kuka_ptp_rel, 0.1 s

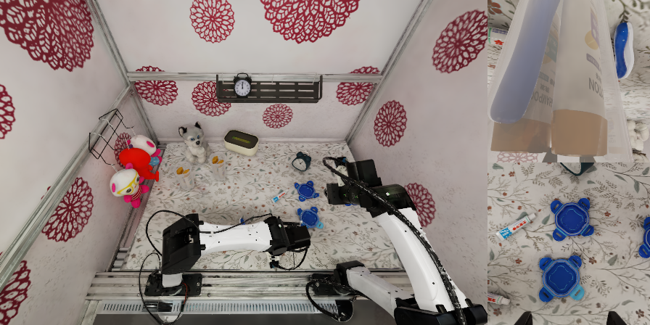R joints 8 60 69 -67 2 4, 248 -269 262, 57 4 -82, 8 -100 1, 47. L joints -79 108 83 -61 -36 93, 171 -31 134, 62 6 -79, -16 99 -5, 15. Camera -130 53 879, 64 0 -77, 0 -100 0

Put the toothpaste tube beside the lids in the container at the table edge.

R: GRIP(47.7)
L: PTP_REL {A1 0.01, A2 -0.34, A3 0.98, A4 -1.57, A5 0.08, A6 -0.14}
L: GRIP(14.5)
